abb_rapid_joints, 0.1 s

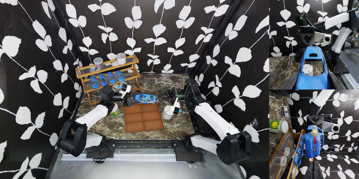R joints 16 65 48 -3 -78 -110, 218 -82 317, -3 100 -7, -2 7 100, 2. L joints -22 71 37 45 74 -9, 209 49 311, -10 -99 6, -100 10 -2, 50. Camera -158 75 873, 61 0 -79, 1 -100 1
T_ROB_R: MoveAbsJ [15.8,65.2,48.3,-3.0,-78.0,-110.0], vmax, fine, tool0;
T_ROB_R: g_MoveTo 2.4;
T_ROB_L: MoveAbsJ [-21.8,70.6,36.6,45.0,73.9,-9.1], vmax, fine, tool0;
T_ROB_L: g_MoveTo 49.7;

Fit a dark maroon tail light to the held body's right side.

T_ROB_R: MoveAbsJ [16.0,65.0,48.5,-2.5,-77.7,-109.3], vmax, fine, tool0;
T_ROB_R: g_MoveTo 0.1;
T_ROB_L: g_MoveTo 7.2;
